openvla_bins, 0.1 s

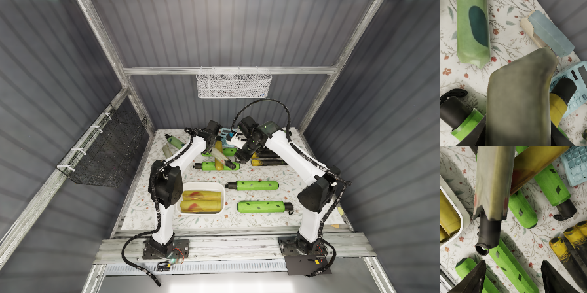R 103 52 719, -27 45 85, 58 -63 52, 59. L -90 -7 847, -19 8 98, 64 -74 19, 42. Camera 795, -1 -63 -77

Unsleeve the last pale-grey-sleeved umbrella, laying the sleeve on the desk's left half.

126 128 127 128 129 129 168 126 127 129 129 127 127 0
